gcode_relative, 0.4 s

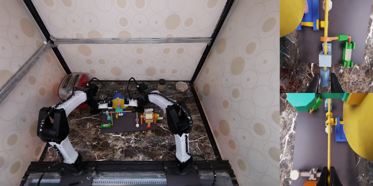R 349 -14 105, -4 56 -83, 100 6 -1, 4. L 335 212 107, 3 -24 -97, -100 -8 -1, 21. Camera -127 -56 885, 64 -1 -77, -1 -100 0

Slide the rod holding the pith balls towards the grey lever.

T1 G91 G1 X0.2 Y-2.7 Z0.0 A0.0 B0.0 C0.0 S0.0
T2 G91 G1 X1.1 Y-0.7 Z0.2 A0.0 B0.0 C0.0 S20.7
